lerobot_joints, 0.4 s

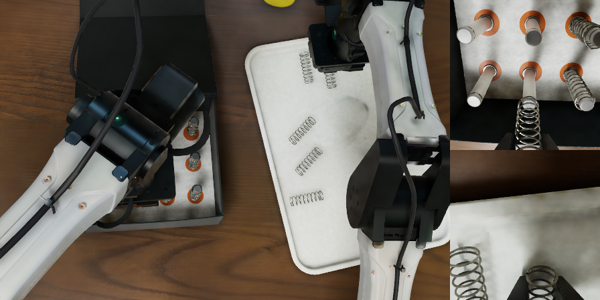R joints -1 154 142 -76 -1 -8, 520 -259 16, 4 0 -100, 12 -99 0, 14. L joints -36 108 91 -73 0 -41, 292 40 127, 1 0 -100, 9 -100 0, 14. Camera 158 1 872, 24 -10 -96, 0 -99 11
{"right_j1.pos": -0.6, "right_j2.pos": 153.8, "right_j3.pos": 141.9, "right_j4.pos": -76.0, "right_j5.pos": -1.1, "right_j6.pos": -8.0, "right_grip.pos": 15, "left_j1.pos": -36.4, "left_j2.pos": 108.4, "left_j3.pos": 91.3, "left_j4.pos": -72.6, "left_j5.pos": 0.3, "left_j6.pos": -40.5, "left_grip.pos": 16}

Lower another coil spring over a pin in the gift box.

{"right_j1.pos": -0.6, "right_j2.pos": 154.0, "right_j3.pos": 142.5, "right_j4.pos": -76.2, "right_j5.pos": -0.6, "right_j6.pos": -8.0, "right_grip.pos": 0, "left_j1.pos": -36.5, "left_j2.pos": 108.5, "left_j3.pos": 90.0, "left_j4.pos": -71.3, "left_j5.pos": 0.3, "left_j6.pos": -40.6, "left_grip.pos": 0}
